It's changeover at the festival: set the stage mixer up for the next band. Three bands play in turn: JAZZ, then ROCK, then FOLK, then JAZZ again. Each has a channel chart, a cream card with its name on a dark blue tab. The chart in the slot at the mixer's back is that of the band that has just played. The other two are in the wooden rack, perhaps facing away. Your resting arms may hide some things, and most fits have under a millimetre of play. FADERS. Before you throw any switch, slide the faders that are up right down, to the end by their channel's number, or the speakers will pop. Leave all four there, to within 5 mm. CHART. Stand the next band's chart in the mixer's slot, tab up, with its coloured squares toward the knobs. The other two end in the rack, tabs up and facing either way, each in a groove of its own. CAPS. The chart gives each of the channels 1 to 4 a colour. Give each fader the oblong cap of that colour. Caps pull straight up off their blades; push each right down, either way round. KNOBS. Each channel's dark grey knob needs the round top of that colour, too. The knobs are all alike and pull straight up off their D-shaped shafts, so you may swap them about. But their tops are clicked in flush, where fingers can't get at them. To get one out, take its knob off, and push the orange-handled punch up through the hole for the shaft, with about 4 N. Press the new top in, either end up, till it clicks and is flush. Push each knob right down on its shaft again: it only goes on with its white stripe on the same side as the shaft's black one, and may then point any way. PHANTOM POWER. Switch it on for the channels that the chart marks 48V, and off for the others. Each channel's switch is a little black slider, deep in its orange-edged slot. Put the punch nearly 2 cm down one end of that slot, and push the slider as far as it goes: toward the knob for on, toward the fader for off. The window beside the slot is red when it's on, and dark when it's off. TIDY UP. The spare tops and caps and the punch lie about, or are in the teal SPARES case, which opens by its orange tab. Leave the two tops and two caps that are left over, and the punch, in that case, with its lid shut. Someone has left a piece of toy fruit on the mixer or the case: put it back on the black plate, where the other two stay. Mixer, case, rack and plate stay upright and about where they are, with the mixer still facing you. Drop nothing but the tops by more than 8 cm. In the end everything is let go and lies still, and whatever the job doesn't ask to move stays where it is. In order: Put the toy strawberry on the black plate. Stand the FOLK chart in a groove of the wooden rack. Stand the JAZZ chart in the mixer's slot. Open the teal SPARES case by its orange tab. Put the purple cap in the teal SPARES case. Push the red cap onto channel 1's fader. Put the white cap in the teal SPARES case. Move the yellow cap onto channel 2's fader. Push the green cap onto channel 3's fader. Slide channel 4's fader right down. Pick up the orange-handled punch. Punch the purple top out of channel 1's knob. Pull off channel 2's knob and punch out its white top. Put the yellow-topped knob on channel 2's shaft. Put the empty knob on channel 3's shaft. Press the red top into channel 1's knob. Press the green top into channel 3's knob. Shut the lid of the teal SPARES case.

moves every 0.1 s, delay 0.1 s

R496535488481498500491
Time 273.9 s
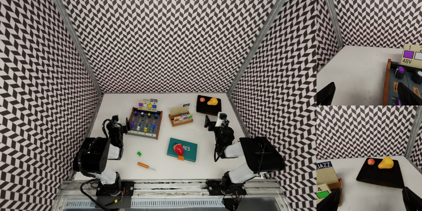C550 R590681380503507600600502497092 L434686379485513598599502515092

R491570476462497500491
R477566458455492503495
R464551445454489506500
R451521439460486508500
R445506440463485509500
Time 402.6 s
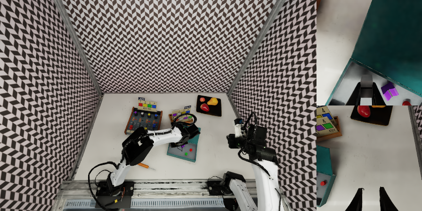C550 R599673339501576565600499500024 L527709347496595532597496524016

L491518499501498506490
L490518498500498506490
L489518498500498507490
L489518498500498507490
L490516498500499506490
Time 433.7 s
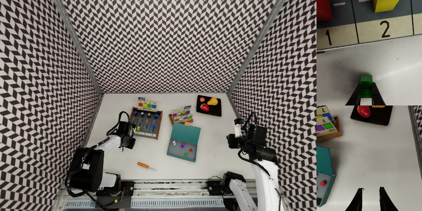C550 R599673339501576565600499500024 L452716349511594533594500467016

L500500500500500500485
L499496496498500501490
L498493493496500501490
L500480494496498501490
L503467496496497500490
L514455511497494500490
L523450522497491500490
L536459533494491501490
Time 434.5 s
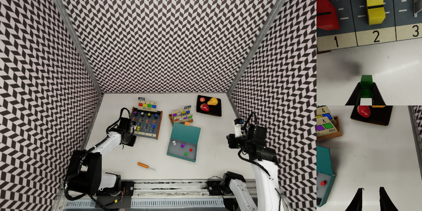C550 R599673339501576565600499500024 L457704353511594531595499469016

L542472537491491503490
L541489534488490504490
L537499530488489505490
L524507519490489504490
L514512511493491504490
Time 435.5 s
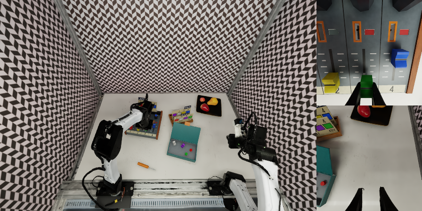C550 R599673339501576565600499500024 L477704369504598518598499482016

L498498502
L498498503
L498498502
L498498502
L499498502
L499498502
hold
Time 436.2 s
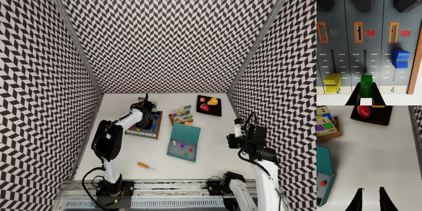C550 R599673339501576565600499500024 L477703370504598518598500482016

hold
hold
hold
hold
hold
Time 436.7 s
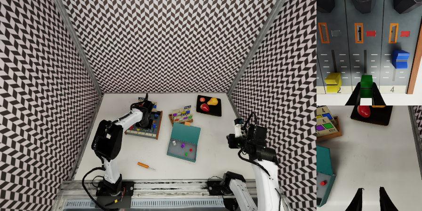C550 R599673339501576565600499500024 L477703370503598518598500482016

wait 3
L500499500
L499499501
L499499501500499500490
L499499501
hold
L498500500
hold
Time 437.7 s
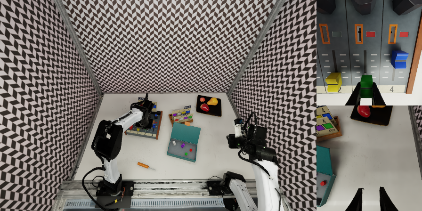C550 R599673339501576565600499500024 L477703370503598518598500482016

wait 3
L498501500
L497501501
L498503500
L499504500
L500505499499500501490
L499505498
L498507494502500500490
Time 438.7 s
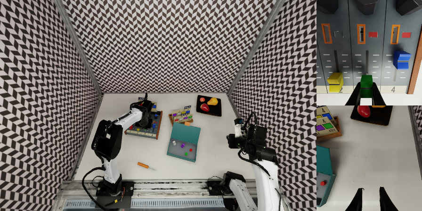C550 R599673339501576565600499500024 L476703370503598518598500483016

L498506490507500499490
L497508488510501499490
L497505491513500499490
L496503493509500501490
L495505493505500502490
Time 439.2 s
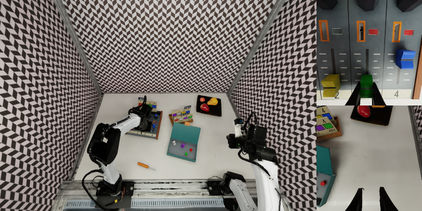C550 R599673339501576565600499500024 L476706369506596528598499483016

L495507493
L496503496502500502490
L498500500503500501490
L498500499503500501490
L498500499503500501490
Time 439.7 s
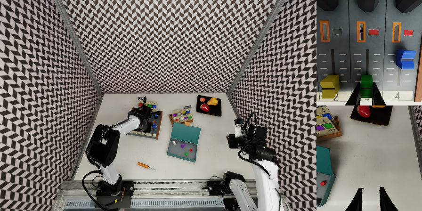C550 R599673339501576565600499500024 L476706369506595531598499483016

L498500499503500501490
L498500499
L498500499
L498500499
L498500499
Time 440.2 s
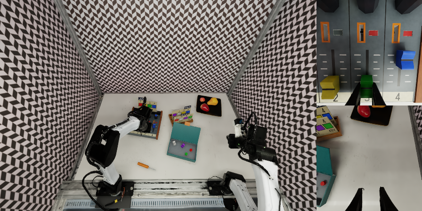C550 R599673339501576565600499500024 L476706369506594533598499483016

L498500499
L498500498
L498500498
L498500498
L499500498
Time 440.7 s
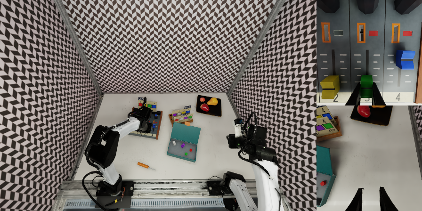C550 R599673339501576565600499500024 L476706369506594534598500482016

L499500498
L499500498
L499500498
L499500498
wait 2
L500500499499500500516
L500499499500500500516
L500499500500500500514
L504497503
L505497505502500497500
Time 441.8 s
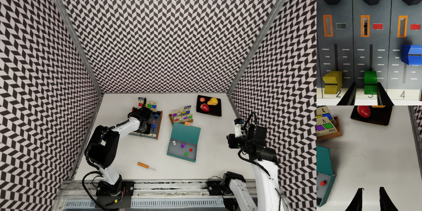C550 R599673339501576565600499500024 L474707368503595532598503483030

L506497505502500497500
L505491503502500497500
L505485500
L512475502
L519469503
L526475507
L525485507
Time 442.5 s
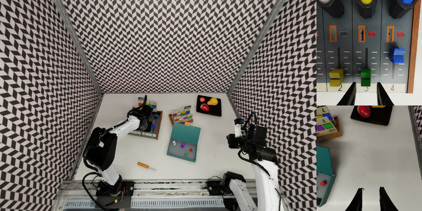C550 R599673339501576565600499500024 L479698370507593536598500482030

L519499504497499501500
L515507503496499503500
L512509503496499503500
L510506504497499502500
L509505505
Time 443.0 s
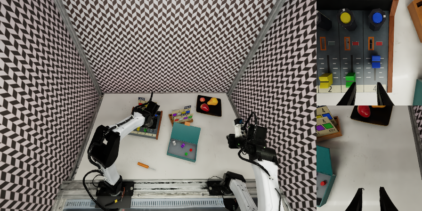C550 R599673339501576565600499500024 L486696371507593535598500482030

L509506505
L510507505
L511508505
L508507504
L505506503
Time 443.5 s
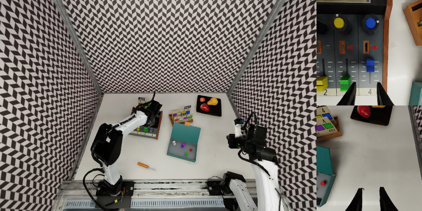C550 R599673339501576565600499500024 L489696373507594535598499482030

L502506502
L502506502
L502506502
L502506502
L502506501
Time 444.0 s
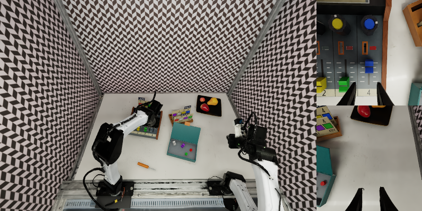C550 R599673339501576565600499500024 L489696373506594534598500482030

L501504500
hold
hold
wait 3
L501505502500500500509
L502510504500500500509
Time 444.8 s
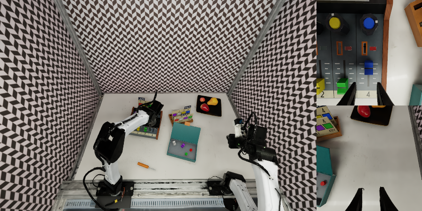C550 R599673339501576565600499500024 L489698373505594533598501483035

L503515506501500500505
L504515507
L503514507
L502513505
L501514503
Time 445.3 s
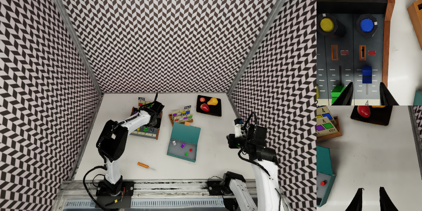C550 R599673339501576565600499500024 L491701375505594534599501483039

L499513502
L499513501
L498513501
L498513501
L497511501
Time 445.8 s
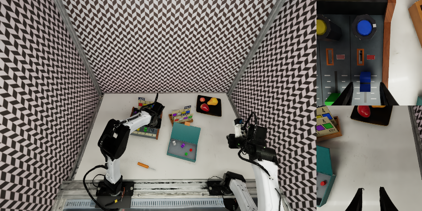C550 R599673339501576565600499500024 L491704376505594534599501483039

L497509500
L497507499
L497506499
L496507498
L496507498
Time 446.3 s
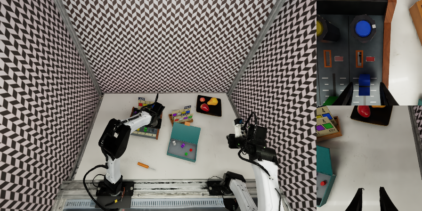C550 R599673339501576565600499500024 L492705377506594534599500483039

L498505498
L499502500
hold
hold
hold
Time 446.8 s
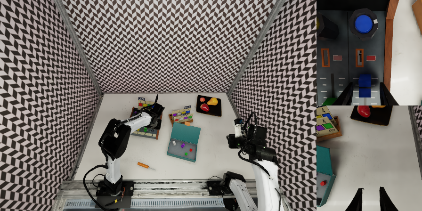C550 R599673339501576565600499500024 L491707376505594534598501483039

hold
L500500500499501500461
L500500500499500500461
L500500500500500500484
L502500499499501499486
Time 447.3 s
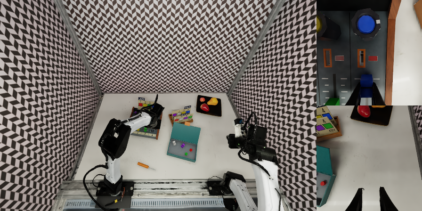C550 R599673339501576565600499500024 L491707376505594535598502483016

L502500499499501499486
L502500499499500499486
L502500499
L501500498
L500500494
L499500489
L497501483
L494501479
L493501476
L493501477
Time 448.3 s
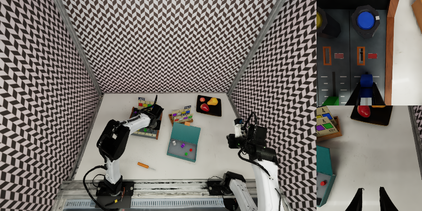C550 R599673339501576565600499500024 L490707375506593536598500482016

L493501480
L493501482
L494501481
L493501480
L493501480
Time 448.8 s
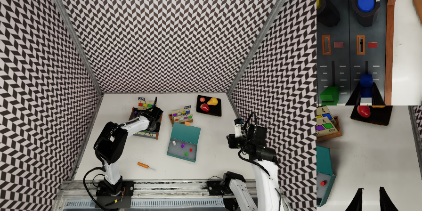C550 R599673339501576565600499500024 L490707371507593536598500482016

L494501484
L494501487
L495501489
L495501488
L495501488
L495501488
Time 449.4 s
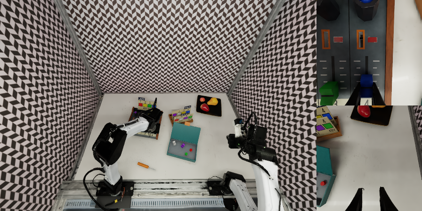C550 R599673339501576565600499500024 L489707369507593536598499482016

L495501491
L496501494
L497501496
L497501497
L497501498
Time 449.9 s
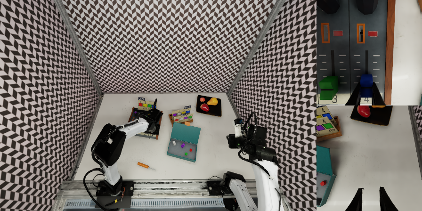C550 R599673339501576565600499500024 L489707367507594535598499483016

L497501499
L498501500
L498501500
L498500500
L498501500
L498500500
L498500500
L498501500
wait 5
R500500500500500500512 L499500500501500501516
R500500500500500500512 L499500500500500501516
R500500500500500500506 L499500500501500501514
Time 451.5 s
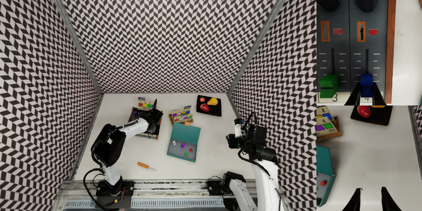C550 R599673339501576565600499500033 L488707365505594533598501483023

L506495508504500497500
L507494509504500496500
L507494509504500496500
R494501499499499501500 L506489507504500496500
R488503497498499502500 L506484504504500497500
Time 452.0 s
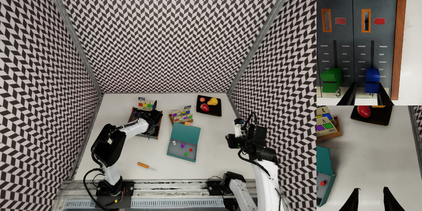C550 R599673339501576565600499500036 L487708364503595531598503483031

R470507493495496504500 L495475496504499496500
R456512489492493505500 L486466491505498495500
R441517484488487503500 L467462482506497494500
R436521481485485501500 L453465475506495494500
R434524480484483498500 L440469470506496495500
